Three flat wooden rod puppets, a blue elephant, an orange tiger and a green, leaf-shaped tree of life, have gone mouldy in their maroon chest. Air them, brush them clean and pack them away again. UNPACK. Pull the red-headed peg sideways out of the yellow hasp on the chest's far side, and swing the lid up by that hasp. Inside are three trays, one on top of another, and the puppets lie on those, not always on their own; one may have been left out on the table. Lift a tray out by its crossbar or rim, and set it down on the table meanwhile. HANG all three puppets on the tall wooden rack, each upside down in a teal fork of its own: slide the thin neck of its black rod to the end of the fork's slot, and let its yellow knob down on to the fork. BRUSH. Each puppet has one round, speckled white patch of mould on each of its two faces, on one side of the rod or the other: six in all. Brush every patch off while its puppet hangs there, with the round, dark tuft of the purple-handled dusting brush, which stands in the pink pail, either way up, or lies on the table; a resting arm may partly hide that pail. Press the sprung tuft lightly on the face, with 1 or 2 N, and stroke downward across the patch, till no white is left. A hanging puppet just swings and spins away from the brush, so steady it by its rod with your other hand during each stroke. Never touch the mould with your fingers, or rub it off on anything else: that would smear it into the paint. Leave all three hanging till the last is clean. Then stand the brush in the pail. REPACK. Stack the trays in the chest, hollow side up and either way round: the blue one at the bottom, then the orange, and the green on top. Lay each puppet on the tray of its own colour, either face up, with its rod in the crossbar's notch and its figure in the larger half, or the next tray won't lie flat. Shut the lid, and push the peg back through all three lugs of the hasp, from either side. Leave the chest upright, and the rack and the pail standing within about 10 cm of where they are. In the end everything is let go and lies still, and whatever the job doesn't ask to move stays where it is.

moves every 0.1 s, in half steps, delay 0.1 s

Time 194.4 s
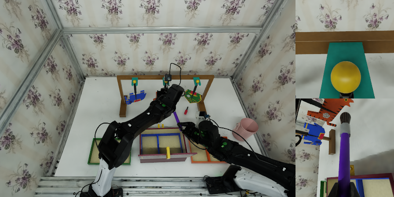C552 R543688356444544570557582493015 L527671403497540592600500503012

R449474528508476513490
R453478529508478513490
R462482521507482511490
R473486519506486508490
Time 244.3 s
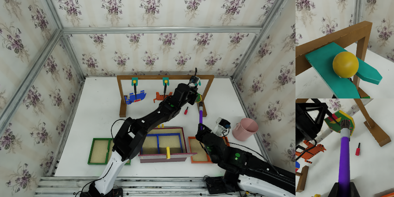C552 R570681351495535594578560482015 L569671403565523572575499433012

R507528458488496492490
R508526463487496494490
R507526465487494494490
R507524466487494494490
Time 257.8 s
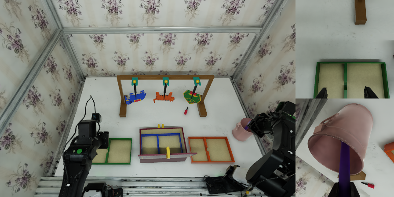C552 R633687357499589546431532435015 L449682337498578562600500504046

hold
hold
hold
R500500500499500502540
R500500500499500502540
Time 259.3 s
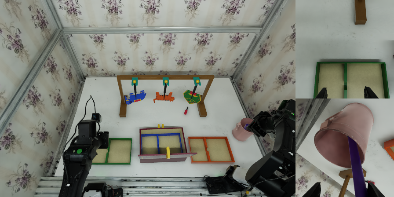C552 R634680356500589546431534436060 L449682337498578562600500504046

R461424483501488492500
R433448493503478484500
R435474498502478486500
R438482509507478479500
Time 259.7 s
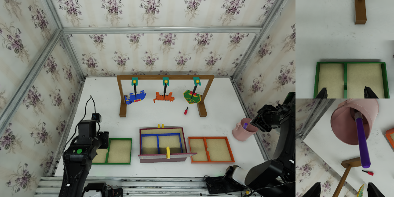C552 R628667356501586550439540432060 L449682337498578562600500504046

R439492518508478475500
R452500518507484479500
R454494525512484475500
R456492532516484469500
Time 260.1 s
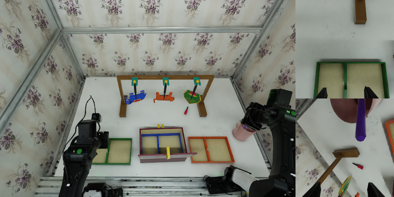C552 R617666357502585553455548425060 L449682337498578562600500504046

R465494529514488475500
R464490533519488475500
R463490536522486471500
R438492541524478464500
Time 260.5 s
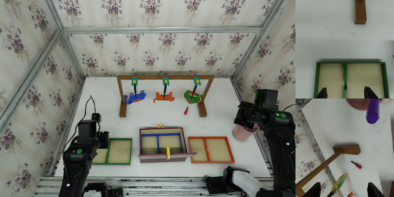C552 R608666361505581558471557423060 L449682337498578562600500504046

R435490544527476462500
R438488547531480462500
R442486549534480460500
R438484547534480460500
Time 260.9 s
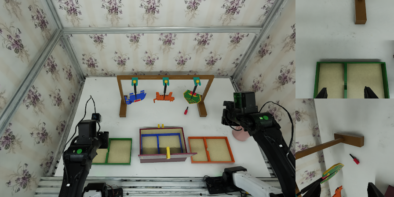C552 R594667365506574567497567426060 L449682337498578562600500504046

R436482549534480459500
R461482542529490469500
R458486539526490471500
R450484537527488469500
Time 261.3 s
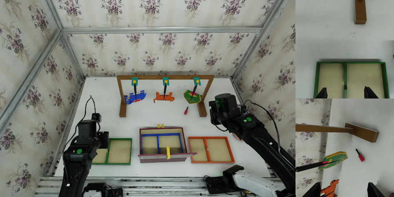C552 R583668369507565576520573435060 L449682337498578562600500504046

R452488531523488474500
R447490529524486472500
R442486530527486469500
R449486528523488474500
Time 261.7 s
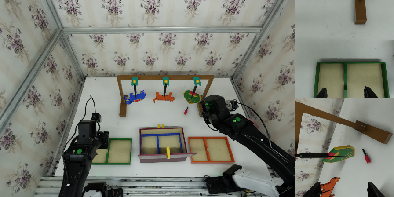C552 R574668373507557582536575444060 L449682337498578562600500504046

R441488527524486472500
R439486527526486471500
R443486521525488474500
R436488521525486474500
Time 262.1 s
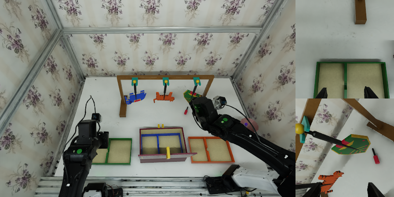C552 R563668376505549587553573456060 L449682337498578562600500504046

R434484523526486473500
R439486520523486476500
R433486520523486474500
R428478521528484473500
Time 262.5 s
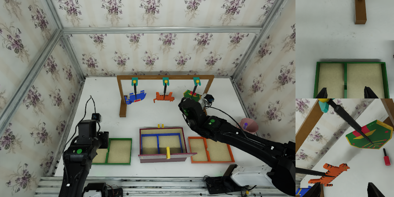C552 R553669378502542591567567467060 L449682337498578562600500504046

R433476518526486477500
R427472518527486475500
R422468521529486476500
R427466518528486479500
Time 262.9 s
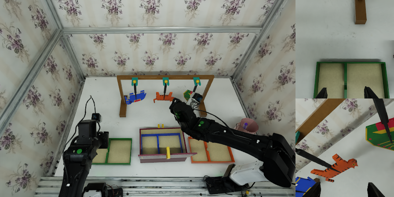C552 R542671380498535594579557480060 L449682337498578562600500504046

R423466517528484479500
R419464516530484478500
R426464516527486481500
R420470512528484479500
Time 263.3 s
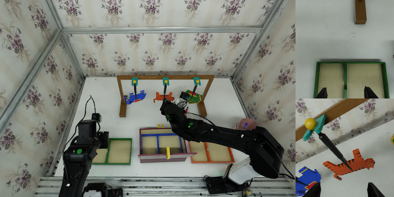C552 R530671382492527596589546494060 L449682337498578562600500504046

R419468512528484478500
R425468510526486483500
R420470508527484481500
R416472506530484480500
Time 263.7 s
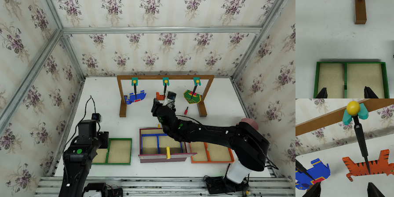C552 R519672383486520597594533507060 L449682337498578562600500504046

R424472507526486483500
R422476502527484481500
R426474501526484483500
R426474501526482485500
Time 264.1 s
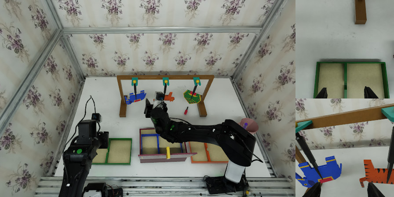C552 R508672384480513597597518517060 L449682337498578562600500504046

R444476499520486492500
R451478497517488493500
R453476497516488497500
R451480497516488497500
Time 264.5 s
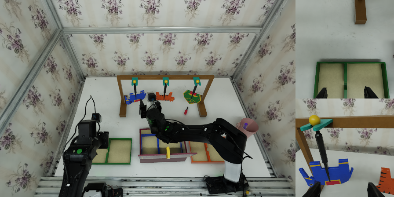C552 R501672385475508597597508524060 L449682337498578562600500504046

R456486494513488498500
R461488496511490497500
R464484495511492499500
R463482497510492501500
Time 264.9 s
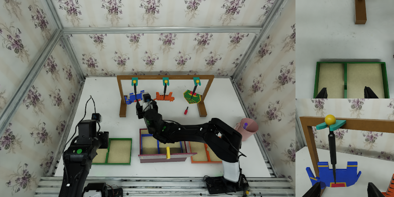C552 R497672385472505596596501528060 L449682337498578562600500504046

R464486495510492501500
R468488496510492503500
R475490494507492504500
R480488496506494506500
